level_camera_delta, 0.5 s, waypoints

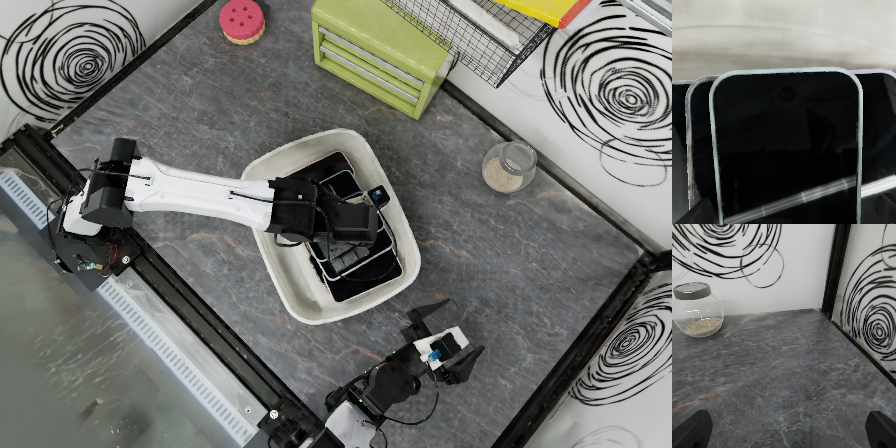R 216 784 11, 84 12 53, 54 -2 -84, 94. L 12 826 193, 29 95 15, 49 -1 -87, 93. Camera 902, 0 97 24, 100 0 0

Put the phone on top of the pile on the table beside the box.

R499497501500500501500 L501500502500500500469
